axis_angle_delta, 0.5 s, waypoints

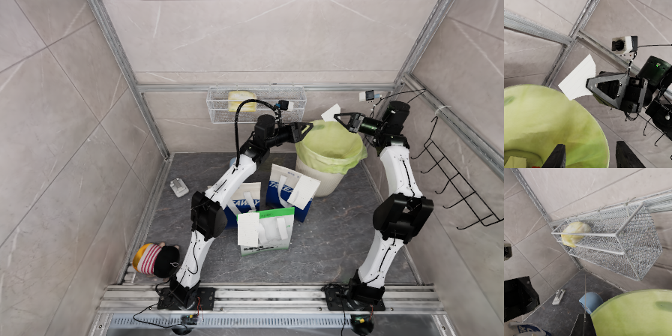R 536 -260 420, 55 83 -3, 72 -50 -47, 0. L 487 -134 414, 42 -90 5, -76 -33 56, 41. Camera -122 62 887, 65 1 -76, 0 -100 -1

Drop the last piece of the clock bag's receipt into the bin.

right position: 0.1 0.0 -0.6; rotation: 0.13 0.91 0.40 1.5; gripper: 0.0
left position: 0.4 0.5 0.0; rotation: 0.56 0.30 0.77 0.8; gripper: 4.1
